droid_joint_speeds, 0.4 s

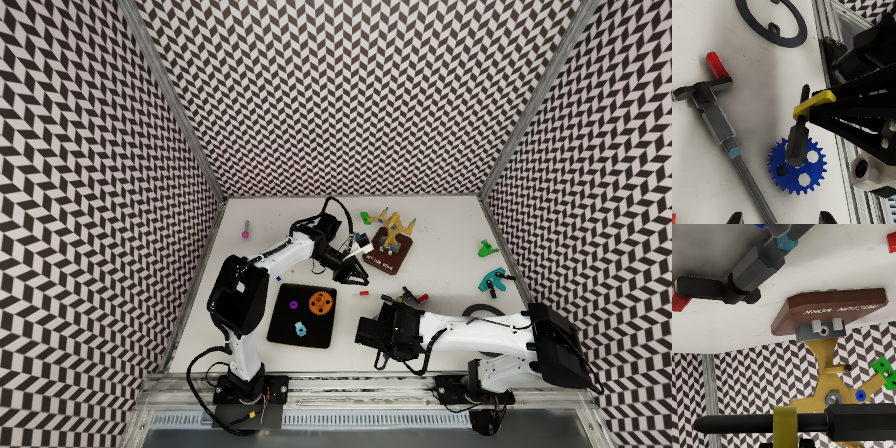R joints 75 84 53 -56 54 -85, 193 -108 132, 79 -20 -59, 33 94 12, 10. L joints -30 106 78 -46 60 35, 258 -13 157, -33 -82 -46, -85 4 53, 33. Camera -120 56 881, 63 1 -78, 0 -100 -2

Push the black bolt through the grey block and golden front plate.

[0.03, -0.04, -0.04, -0.07, 0.04, -0.14, 1.00, -0.09, 0.04, -0.09, 0.25, 0.06, -0.11, 0.64]
